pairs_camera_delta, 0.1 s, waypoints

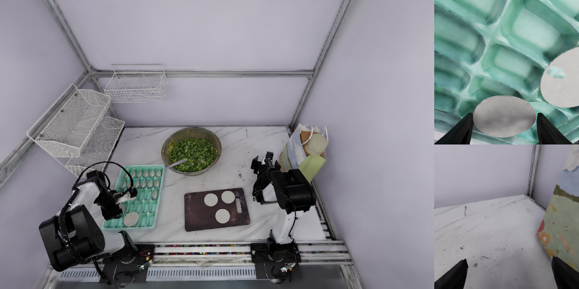R 262 83 959, 32 -59 74, 95 23 -22, 93. L -463 302 838, -2 63 78, 52 67 -53, 65. Camera 876, 0 -64 -77

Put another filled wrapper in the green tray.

R: position x=+0 y=+0 z=+0 rotation rx=+0.1 ry=+0.0 rz=+0.0 | L: position x=+1 y=+6 z=+2 rotation rx=-0.8 ry=+0.7 rz=-0.5 grip=+5
